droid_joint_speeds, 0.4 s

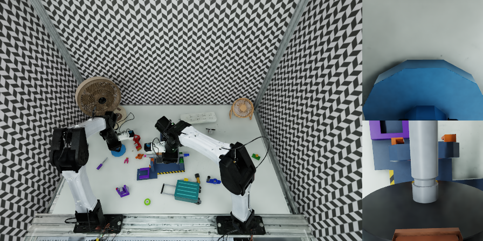R joints 46 109 93 -57 -10 -48, 274 24 134, 5 31 -95, 99 8 8, 72. L joints 2 117 80 -53 -1 62, 373 318 29, 0 1 -100, -87 -50 0, 26. Camera -114 -60 871, 64 1 -77, 1 -100 -1

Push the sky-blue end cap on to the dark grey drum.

[-0.06, -0.11, -0.10, 0.12, -0.16, -0.01, 0.38, 0.00, 0.00, 0.00, 0.00, 0.00, 0.00, 0.86]
